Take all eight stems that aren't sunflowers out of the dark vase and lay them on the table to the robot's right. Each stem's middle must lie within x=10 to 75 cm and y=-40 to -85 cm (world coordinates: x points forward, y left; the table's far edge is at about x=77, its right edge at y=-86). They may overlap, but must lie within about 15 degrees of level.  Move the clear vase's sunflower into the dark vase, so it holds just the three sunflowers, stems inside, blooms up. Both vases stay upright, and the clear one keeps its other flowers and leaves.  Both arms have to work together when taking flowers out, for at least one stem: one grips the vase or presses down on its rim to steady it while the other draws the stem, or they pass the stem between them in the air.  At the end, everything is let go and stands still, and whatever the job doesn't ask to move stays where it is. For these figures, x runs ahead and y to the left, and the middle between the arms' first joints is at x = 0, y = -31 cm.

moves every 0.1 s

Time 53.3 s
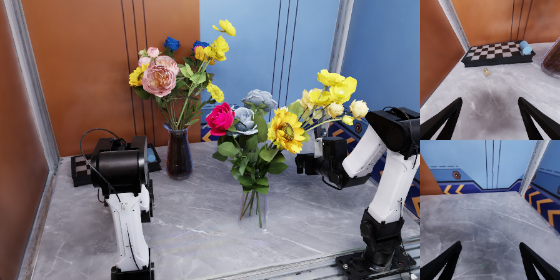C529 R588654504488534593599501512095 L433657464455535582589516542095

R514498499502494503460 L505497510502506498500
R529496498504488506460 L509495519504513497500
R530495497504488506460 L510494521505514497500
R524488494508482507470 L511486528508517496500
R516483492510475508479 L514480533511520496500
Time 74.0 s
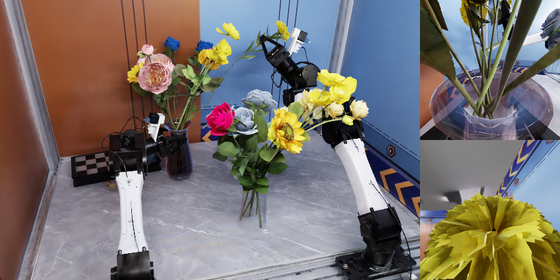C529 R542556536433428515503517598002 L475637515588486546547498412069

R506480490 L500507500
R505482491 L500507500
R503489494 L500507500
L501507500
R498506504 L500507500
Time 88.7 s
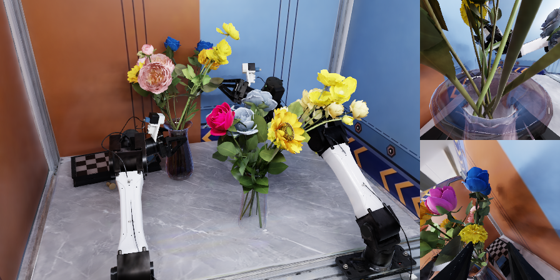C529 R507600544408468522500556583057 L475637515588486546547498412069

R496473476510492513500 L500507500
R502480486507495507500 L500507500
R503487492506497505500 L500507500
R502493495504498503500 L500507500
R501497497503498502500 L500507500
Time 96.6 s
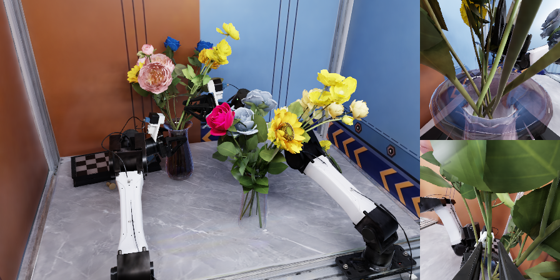C529 R478607511407475473480474594019 L475637515587486546547498412069

R500499500497500499474 L500507500
R500500500497500499490 L501507499
L501507499
R510489495499500503500 L500507499
R519479491500501507500 L500507499
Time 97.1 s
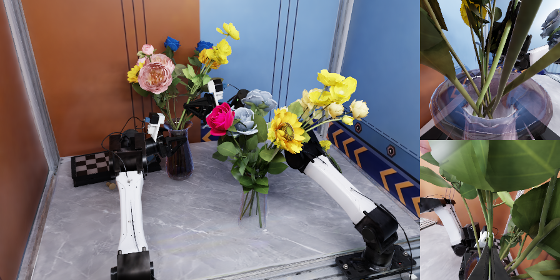C529 R479607510407474474481475595004 L475637515587486546547498412069

R527466488500499509497 L500507499
R531452485502496510497 L501507499
R535439482502492509497 L501507500
R539429481504490509497 L501507500
R532435482505491507497 L500507500
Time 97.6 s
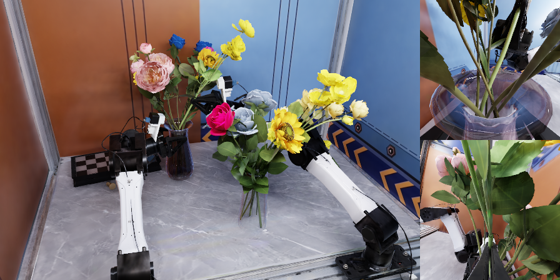C529 R486598509411465471480474595004 L475637515588486546547499412069

R536436477508491509497 L500507500
R537452476508490508497 L500507500
R537456474508491506497 L500507500
R537456475507492504497 L501507500
R532459480503494501497 L501507500
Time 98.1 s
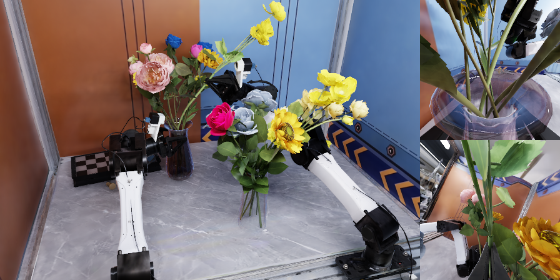C529 R497582502418459460475462589004 L475637515588486546547499412069

R531450479502495500497 L501507500
R533439480501497501497 L500507500
R535431480500498501497 L500507500
R537428479 L500507500
R536433480499499502497 L500507500
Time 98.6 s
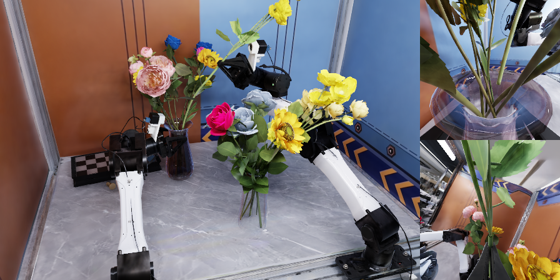C529 R507565497420459457474460588004 L475637515588486546547499412069

R524455483500498499497 L500507500
R513473485500498498497 L500507500
R504485487501498497497 L500507500
R500493490500498495497 L501507500
R500494488502498495497 L501507500
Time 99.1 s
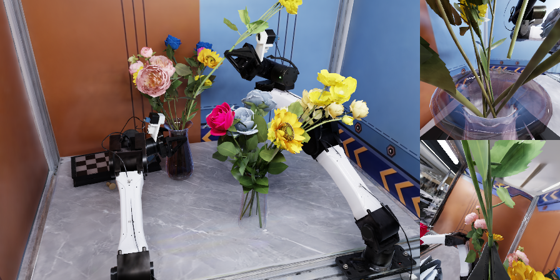C529 R511560494420460456473458587004 L475637515588486546547499412069

R500494487502498495497 L500507500
R499494486503498495497 L500507500
R500492487502498496497 L500507500
R500491489501498496497 L501507500
R502489490501499497497 L500507500
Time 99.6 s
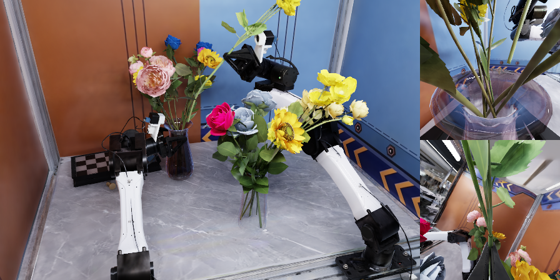C529 R510561493419463454471456585004 L475637515588486546547499412069

R502489491 L500507500
R501491493499499497497 L500507500
R502490493 L501507500
R502488492 L501507500
R502488493 L500507500
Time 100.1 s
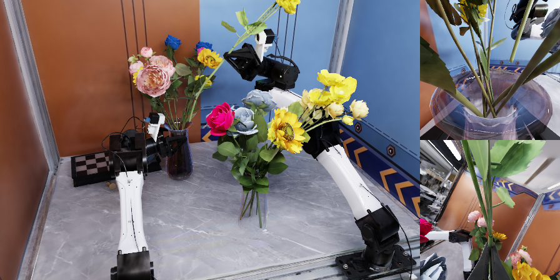C529 R510559492419465453470456585004 L475637515588486546547499412069

R501492495 L500507500
L500507500
R498504504 L500507500
R498505505 L500507500
R499504504 L500507500
